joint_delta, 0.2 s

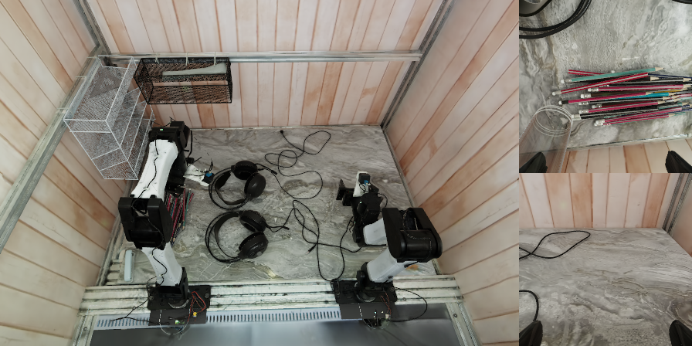R joints -1 90 12 67 4 -2, 365 -327 98, 97 -10 -21, -9 -100 3, 94. L joints -4 103 101 -88 -7 96, 332 305 177, 1 12 -99, -98 17 2, 90. Camera -192 46 986, 57 -1 -82, -3 -100 0

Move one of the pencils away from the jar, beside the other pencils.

L507478448527502428484
